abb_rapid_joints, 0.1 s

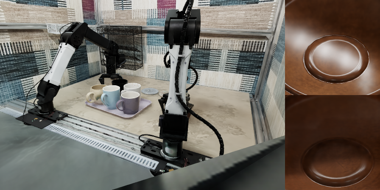R joints 14 96 56 -58 -3 24, 229 -238 20, -17 1 -99, -18 -98 2, 93. L joints -12 125 98 -71 6 -40, 373 210 28, -17 -7 -98, 49 -87 -2, 93. Camera -446 -425 395, 82 42 -38, 46 -89 0
T_ROB_R: MoveAbsJ [14.4,96.3,56.1,-58.2,-3.1,24.1], vmax, fine, tool0;
T_ROB_R: g_MoveTo 93.2;
T_ROB_L: MoveAbsJ [-11.5,125.0,98.1,-70.6,5.7,-40.5], vmax, fine, tool0;
T_ROB_L: g_MoveTo 93.2;

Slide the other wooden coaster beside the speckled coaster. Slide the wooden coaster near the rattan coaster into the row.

T_ROB_R: MoveAbsJ [12.5,101.0,59.6,-59.2,-4.2,21.9], vmax, fine, tool0;
T_ROB_L: MoveAbsJ [-11.6,126.4,97.5,-69.4,6.9,-39.8], vmax, fine, tool0;
